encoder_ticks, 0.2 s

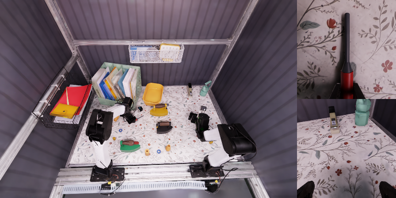R joints 2 91 19 49 17 9, 373 -341 75, 88 -26 -40, -30 -95 -3, 87. L joints -15 113 72 -38 12 41, 366 164 15, 11 -26 -96, -85 -53 4, 15. Camera -118 57 883, 63 -2 -78, -4 -100 0
2071,3087,2261,2605,2242,2148,87,1876,3330,2864,1615,2181,2518,15

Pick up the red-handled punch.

2071,3087,2261,2605,2242,2148,87,1883,3331,2864,1635,2163,2518,8
